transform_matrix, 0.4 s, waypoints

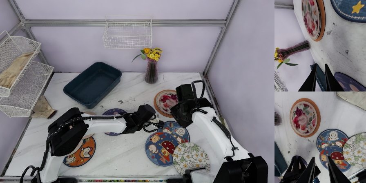R 274 -268 149, 37 0 -93, -78 -55 -30, 29. L 350 -115 83, 75 -26 -61, -52 34 -78, 18. Camera -129 -74 824, 64 1 -76, 0 -100 0
right matrix: 0.513 -0.775 0.368 0.274 -0.833 -0.554 -0.005 -0.268 0.207 -0.304 -0.930 0.149; gripper: 0.029
left matrix: -0.413 -0.521 0.747 0.350 -0.903 0.338 -0.264 -0.115 -0.114 -0.784 -0.610 0.083; gripper: 0.018

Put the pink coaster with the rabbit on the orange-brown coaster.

right matrix: 0.604 -0.704 0.375 0.280 -0.767 -0.641 0.032 -0.211 0.218 -0.307 -0.927 0.147; gripper: 0.030
left matrix: -0.389 -0.581 0.715 0.345 -0.920 0.276 -0.277 -0.061 -0.036 -0.766 -0.642 0.085; gripper: 0.016
